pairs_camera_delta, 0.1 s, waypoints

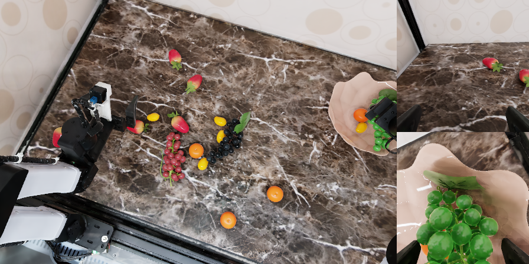R 536 -38 727, 24 -25 94, 77 64 -3, 93. L -221 -101 698, 25 -84 49, 96 28 -1, 94. Camera 748, 0 -28 -96

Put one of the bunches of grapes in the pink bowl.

R: position x=-11 y=+3 z=-34 rotation rx=-0.5 ry=+0.1 rz=+0.2 grip=+1 | L: position x=+0 y=+0 z=+0
